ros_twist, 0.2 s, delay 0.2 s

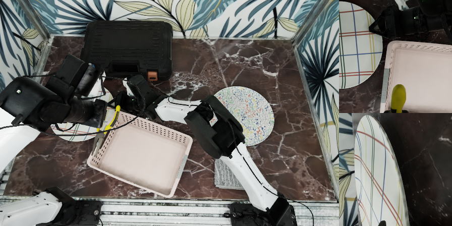R 378 214 24, 16 86 -48, 5 -50 -87, 20. L 240 188 245, 38 -8 -92, -22 -97 -1, 11. Camera -27 -10 800, 44 0 -90, 2 -100 0

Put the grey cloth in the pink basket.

right_twist: {linear: {x: -0.002, y: -0.102, z: 0.031}, angular: {x: -0.37, y: -0.04, z: -0.01}}
right_gripper: {position: 0.020}
left_twist: {linear: {x: 0.000, y: 0.000, z: 0.000}, angular: {x: 0.00, y: 0.00, z: 0.00}}
left_gripper: {position: 0.000}
